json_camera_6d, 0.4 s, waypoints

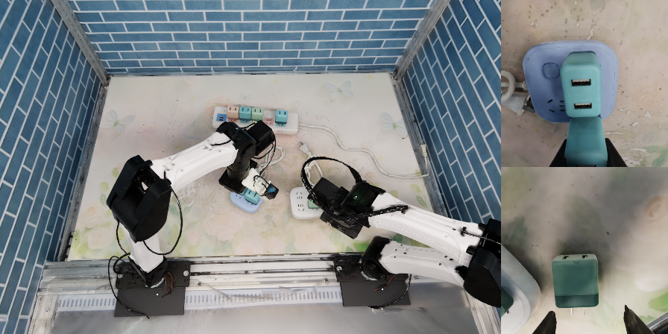R 260 156 877, 15 27 95, 83 49 -27, 54. L -33 54 883, -1 46 89, -51 76 -40, 26. Camera 901, 1 -46 -89
{"right": {"position": [0.260, 0.156, 0.877], "rotation": [0.538, -0.829, 0.152, 0.829, 0.488, -0.273], "gripper": 0.054}, "left": {"position": [-0.033, 0.054, 0.883], "rotation": [0.863, 0.456, -0.220, -0.506, 0.764, -0.400], "gripper": 0.026}}

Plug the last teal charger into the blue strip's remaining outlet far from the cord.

{"right": {"position": [0.254, 0.156, 0.901], "rotation": [0.537, -0.829, 0.155, 0.834, 0.494, -0.244], "gripper": 0.053}, "left": {"position": [-0.031, 0.056, 0.885], "rotation": [0.873, 0.438, -0.214, -0.487, 0.781, -0.391], "gripper": 0.000}}
